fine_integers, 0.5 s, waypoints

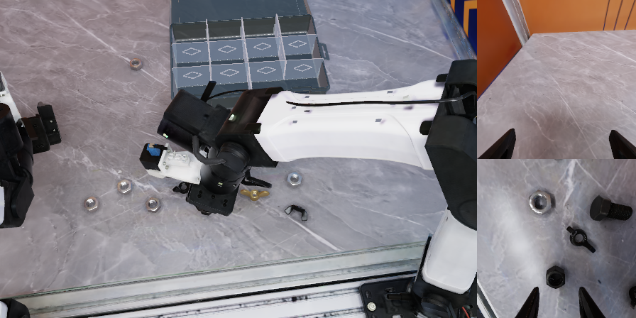R 200 16 49, 11 26 -96, 93 -37 1, 40. L 385 332 78, 89 25 -37, 22 -97 -13, 95. Camera -101 6 706, 48 -7 -87, -14 -99 0
20010,1582,4918,-24485,-16655,-3622,3992,38510,33228,7829,-24201,-1595,-16056,9500

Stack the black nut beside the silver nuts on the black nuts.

19582,1524,1657,-24313,-17026,-3450,4046,38516,33238,7853,-24192,-1601,-16065,9500
